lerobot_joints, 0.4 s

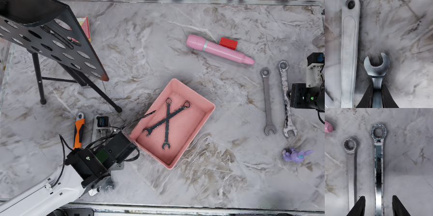R joints -15 100 66 -33 -6 -13, 387 -391 68, 41 0 -91, 0 -100 -1, 38. L joints -44 84 40 -40 -16 -50, 200 174 14, 27 13 -95, 10 -99 -10, 15. Camera 149 0 755, 26 2 -97, 3 -100 -1
{"right_j1.pos": -15.1, "right_j2.pos": 100.2, "right_j3.pos": 66.2, "right_j4.pos": -33.2, "right_j5.pos": -6.4, "right_j6.pos": -13.3, "right_grip.pos": 41, "left_j1.pos": -44.5, "left_j2.pos": 83.8, "left_j3.pos": 39.7, "left_j4.pos": -40.1, "left_j5.pos": -15.7, "left_j6.pos": -49.6, "left_grip.pos": 16}

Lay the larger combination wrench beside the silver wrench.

{"right_j1.pos": -15.1, "right_j2.pos": 100.2, "right_j3.pos": 66.2, "right_j4.pos": -33.2, "right_j5.pos": -6.4, "right_j6.pos": -13.3, "right_grip.pos": 41, "left_j1.pos": -44.0, "left_j2.pos": 83.0, "left_j3.pos": 39.5, "left_j4.pos": -37.4, "left_j5.pos": -17.0, "left_j6.pos": -50.7, "left_grip.pos": 0}
